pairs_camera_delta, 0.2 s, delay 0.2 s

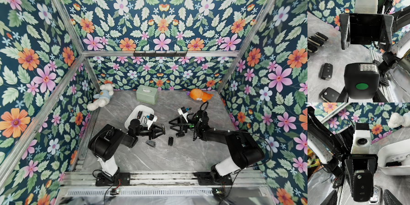R 109 140 783, -100 4 1, 0 -33 94, 59. L 57 184 804, 100 1 5, 4 30 -95, 33. Camera 896, 0 -63 -78

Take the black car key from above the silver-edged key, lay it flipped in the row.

R: position x=+0 y=+0 z=-2 rotation rx=+0.3 ry=+0.0 rz=+0.0 grip=+1 | L: position x=+1 y=-6 z=-8 rotation rx=+2.0 ry=+1.5 rz=-0.5 grip=-18
